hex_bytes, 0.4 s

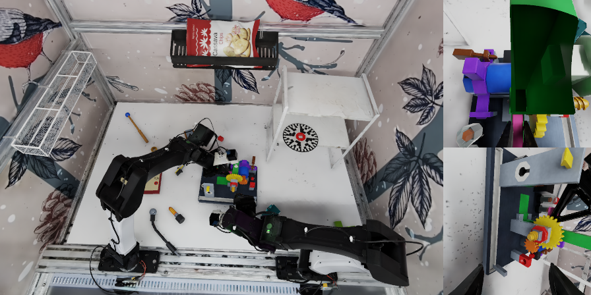R 60 819 289, -20 66 73, -3 -75 67, 65. L 20 834 424, 71 70 -9, -9 -3 -100, 10. Camera 932, 0 84 54, 100 0 0

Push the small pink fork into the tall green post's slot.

5B47E87BCB1C8F568B4C380680D7097FE7EB7FCBE5
